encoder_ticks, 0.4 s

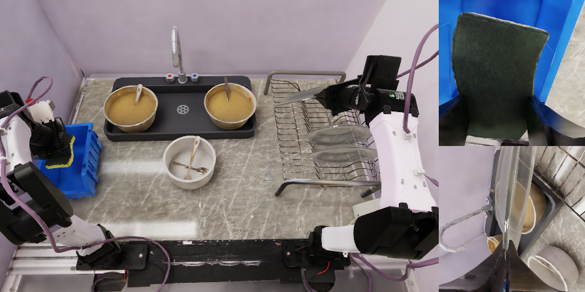R joints -8 80 86 -50 -10 70, 378 -302 307, 74 6 -67, -64 -24 -73, 4. L joints 33 91 77 -57 8 16, 283 476 154, 36 8 -93, 27 -96 2, 53. Camera -121 9 860, 51 -3 -86, -2 -100 2
1955,2962,3022,1483,1937,2850,4,2427,3082,2926,1403,2135,2227,53

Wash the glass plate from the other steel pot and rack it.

1924,3131,3286,1261,2063,2875,0,2430,3085,2935,1408,2139,2235,30
